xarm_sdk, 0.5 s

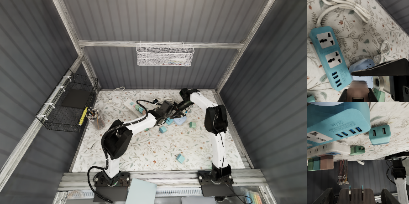R 392 -60 116, -24 76 -60, -96 -26 7, 62. L 392 -34 144, 65 -32 -69, 24 -77 59, 26. Camera -112 80 887, 63 -2 -78, -2 -100 1
right.set_servo_cartesian([392.4, -60.2, 116.2, 173.8, 52.5, -79.9])
right.set_gripper_position(558)
left.set_servo_cartesian([391.9, -33.5, 144.0, 139.5, -25.1, 37.0])
left.set_gripper_position(229)

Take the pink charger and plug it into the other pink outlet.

right.set_servo_cartesian([403.3, -90.4, 146.9, 175.9, 52.4, -77.9])
right.set_gripper_position(568)
left.set_servo_cartesian([389.6, -22.4, 135.6, 140.0, -25.4, 37.2])
left.set_gripper_position(0)
